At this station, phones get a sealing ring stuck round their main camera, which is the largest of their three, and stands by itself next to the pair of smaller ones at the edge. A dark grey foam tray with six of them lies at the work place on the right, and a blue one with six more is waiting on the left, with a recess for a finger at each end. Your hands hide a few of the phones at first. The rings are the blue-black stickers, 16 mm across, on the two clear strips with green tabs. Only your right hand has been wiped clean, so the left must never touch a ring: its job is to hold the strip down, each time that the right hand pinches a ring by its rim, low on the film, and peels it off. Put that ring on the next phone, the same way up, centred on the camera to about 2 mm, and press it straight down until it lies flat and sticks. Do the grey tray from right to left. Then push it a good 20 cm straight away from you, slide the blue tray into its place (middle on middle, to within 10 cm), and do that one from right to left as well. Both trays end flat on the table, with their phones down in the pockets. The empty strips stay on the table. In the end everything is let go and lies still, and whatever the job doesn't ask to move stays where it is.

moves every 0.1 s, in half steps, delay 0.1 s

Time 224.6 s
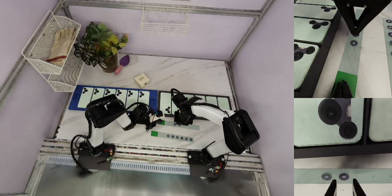C560 R555725335501600500599499484020 L528727339587548510510502400002

L494516497497498506500
R500506498 L494516497497498506500
R500512496 L494516497497500506500
R500518496 L494516497497500506500
R502524496 L494516497497500506500
R501526494 L494516497497500506500
R503526492 L494516497497500506500
R503526492 L494516497495500507500
R503524492 L494516497495500507500
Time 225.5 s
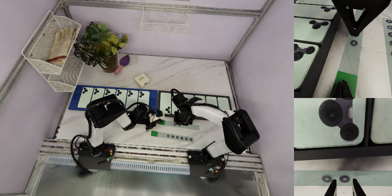C560 R555726335500600501599500484020 L528727339587548510510502400002

R505524489 L494516497497500506500
R505522489 L494516497497500506500
R505522489 L494516497497498506500
R505522489 L494516497497500506500
